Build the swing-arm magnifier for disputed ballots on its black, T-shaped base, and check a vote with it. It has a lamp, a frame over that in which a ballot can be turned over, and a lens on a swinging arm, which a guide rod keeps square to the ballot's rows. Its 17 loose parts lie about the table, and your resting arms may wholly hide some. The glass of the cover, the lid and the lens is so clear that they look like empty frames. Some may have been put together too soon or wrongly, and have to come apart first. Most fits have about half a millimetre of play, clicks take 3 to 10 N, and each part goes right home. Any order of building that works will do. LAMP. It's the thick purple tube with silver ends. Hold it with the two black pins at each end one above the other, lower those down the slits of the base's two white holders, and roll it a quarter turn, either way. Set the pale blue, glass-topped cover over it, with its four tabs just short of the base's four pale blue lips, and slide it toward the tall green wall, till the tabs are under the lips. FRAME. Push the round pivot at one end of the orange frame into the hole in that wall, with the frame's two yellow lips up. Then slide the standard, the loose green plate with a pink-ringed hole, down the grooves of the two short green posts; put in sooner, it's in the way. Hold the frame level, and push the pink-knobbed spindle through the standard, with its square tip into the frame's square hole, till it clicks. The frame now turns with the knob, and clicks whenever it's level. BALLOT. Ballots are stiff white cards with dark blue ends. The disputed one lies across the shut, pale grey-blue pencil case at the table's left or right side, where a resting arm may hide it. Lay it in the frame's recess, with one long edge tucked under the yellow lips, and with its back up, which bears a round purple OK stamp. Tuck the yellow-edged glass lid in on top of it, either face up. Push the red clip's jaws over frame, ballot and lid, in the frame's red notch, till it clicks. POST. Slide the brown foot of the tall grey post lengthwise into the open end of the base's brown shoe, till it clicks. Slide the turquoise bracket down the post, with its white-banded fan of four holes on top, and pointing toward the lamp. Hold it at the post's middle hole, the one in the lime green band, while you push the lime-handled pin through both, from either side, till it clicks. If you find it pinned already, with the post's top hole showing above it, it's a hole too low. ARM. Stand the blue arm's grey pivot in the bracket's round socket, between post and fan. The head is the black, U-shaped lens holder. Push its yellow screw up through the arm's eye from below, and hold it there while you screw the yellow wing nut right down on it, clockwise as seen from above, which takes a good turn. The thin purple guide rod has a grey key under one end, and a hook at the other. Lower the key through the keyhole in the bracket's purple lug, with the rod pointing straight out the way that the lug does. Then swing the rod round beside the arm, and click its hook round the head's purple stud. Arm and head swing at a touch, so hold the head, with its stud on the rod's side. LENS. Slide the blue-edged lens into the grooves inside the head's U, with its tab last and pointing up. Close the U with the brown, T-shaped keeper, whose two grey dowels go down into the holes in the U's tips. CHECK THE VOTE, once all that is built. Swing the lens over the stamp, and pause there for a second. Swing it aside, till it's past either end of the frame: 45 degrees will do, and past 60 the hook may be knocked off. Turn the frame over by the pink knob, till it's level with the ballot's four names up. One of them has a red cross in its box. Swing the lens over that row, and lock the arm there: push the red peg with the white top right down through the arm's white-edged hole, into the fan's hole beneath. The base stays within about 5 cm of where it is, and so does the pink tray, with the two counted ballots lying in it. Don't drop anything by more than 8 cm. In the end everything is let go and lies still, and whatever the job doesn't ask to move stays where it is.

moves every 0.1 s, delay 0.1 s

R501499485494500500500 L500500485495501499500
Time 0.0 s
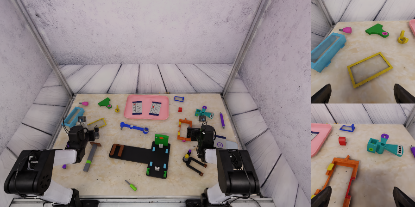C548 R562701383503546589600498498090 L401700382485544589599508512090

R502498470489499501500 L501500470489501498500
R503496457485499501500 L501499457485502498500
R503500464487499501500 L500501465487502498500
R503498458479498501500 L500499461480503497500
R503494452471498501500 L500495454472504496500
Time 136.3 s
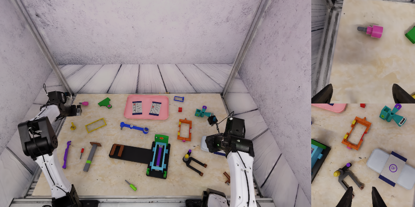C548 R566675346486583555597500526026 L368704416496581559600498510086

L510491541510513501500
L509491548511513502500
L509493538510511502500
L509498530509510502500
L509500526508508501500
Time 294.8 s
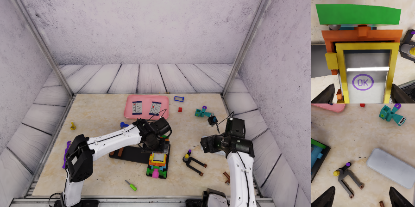C548 R566675346486583555597499525079 L504696341524597508596478483079

L508495504502499496500
L507496505502499496500
L505496506502499495500
L502497506502499496500
L499498505502499497500
L497498505502499498500
L497498505
L497498505
L497498505
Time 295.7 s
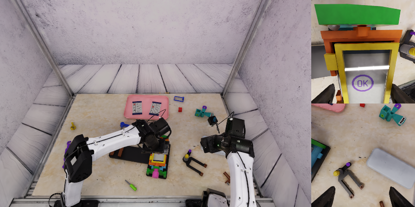C548 R566675346486583555597499525079 L504696342525596508596476483079

L497497505
L497497504
L497498504
L498499504
L499500504
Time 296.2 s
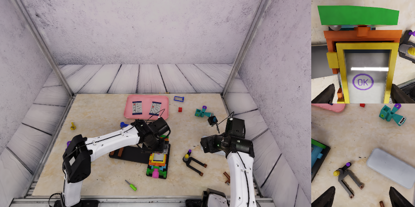C548 R566675346486583555597499525079 L504696342526596508595475483079

L499500503
L499500503
L499500503
L499500503
L499500503
L499500503
L499500502
hold
L497491499500500500500
L496482496
L494477496
L493474495
L498482493
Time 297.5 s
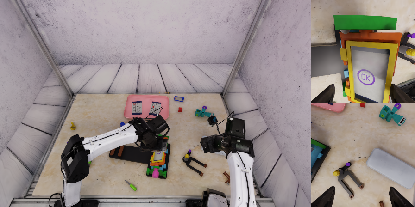C548 R566675346486583555597499525079 L501692343525596510596477485079

L507488490498503497500
L515490488498505495500
L520489488498505493500
L522489490499505491500
L523490490499505491500
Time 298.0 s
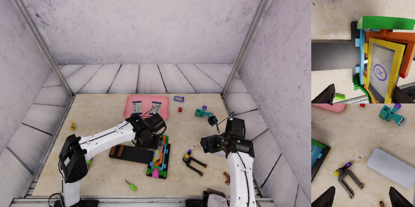C548 R566675346486583555597499525079 L496691344518598510598483488079

L522491490499505491500
L519492492499504492500
L515494493499504494500
L509496496499502496500
L504497499
